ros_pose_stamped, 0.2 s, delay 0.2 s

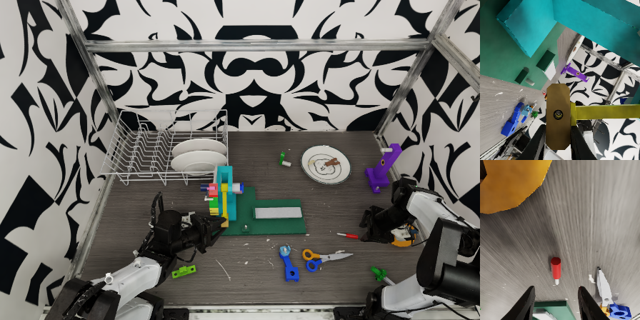R 245 -343 56, 8 26 -96, -98 21 -3, 43. L 246 116 114, 51 -80 -31, 54 1 84, 22. Camera -125 73 887, 63 -2 -78, -1 -100 1
right_pose: {position: {x: 0.2445, y: -0.3434, z: 0.0559}, orientation: {x: -0.626, y: 0.768, z: 0.078, w: 0.116}}
right_gripper: {position: 0.0429}
left_pose: {position: {x: 0.2463, y: 0.1160, z: 0.1137}, orientation: {x: 0.702, y: 0.405, z: 0.023, w: 0.585}}
left_gripper: {position: 0.0220}

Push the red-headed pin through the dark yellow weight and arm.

right_pose: {position: {x: 0.2540, y: -0.3399, z: 0.0435}, orientation: {x: -0.626, y: 0.769, z: 0.072, w: 0.110}}
right_gripper: {position: 0.0438}
left_pose: {position: {x: 0.2464, y: 0.1159, z: 0.1139}, orientation: {x: 0.702, y: 0.405, z: 0.023, w: 0.585}}
left_gripper: {position: 0.0088}
